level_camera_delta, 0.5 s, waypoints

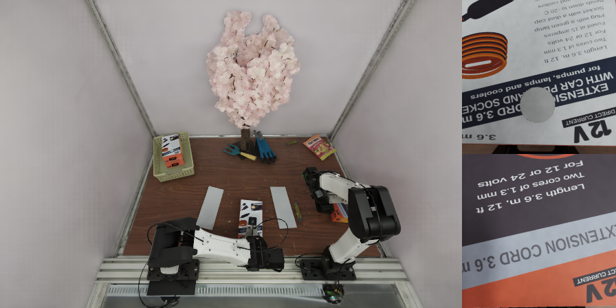R 434 838 359, 54 83 -11, -13 -5 -99, 39. L 61 833 214, 4 85 53, 99 3 -11, 39. Camera 887, -2 77 64, 100 2 0

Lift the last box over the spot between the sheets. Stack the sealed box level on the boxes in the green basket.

R497491505503501500497 L502491503503500498497
